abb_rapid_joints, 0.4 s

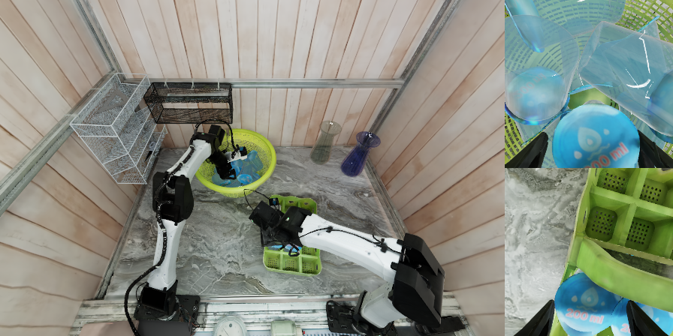R joints 58 96 71 -53 15 46, 220 -39 103, 31 3 -95, 17 -99 3, 68. L joints -10 140 130 -65 19 55, 516 157 85, 18 -36 -91, -92 -39 -3, 81. Camera -51 28 799, 63 4 -77, 6 -100 0
T_ROB_R: MoveAbsJ [57.6,96.2,71.0,-53.1,15.0,45.7], vmax, fine, tool0;
T_ROB_R: g_MoveTo 67.6;
T_ROB_L: MoveAbsJ [-9.9,139.5,129.9,-65.1,19.1,54.6], vmax, fine, tool0;
T_ROB_L: g_MoveTo 80.9;

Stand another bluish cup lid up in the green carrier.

T_ROB_R: MoveAbsJ [58.3,94.4,74.3,-57.2,15.4,47.0], vmax, fine, tool0;
T_ROB_R: g_MoveTo 66.6;
T_ROB_L: MoveAbsJ [-10.6,140.0,128.1,-63.2,18.8,53.6], vmax, fine, tool0;
T_ROB_L: g_MoveTo 81.7;
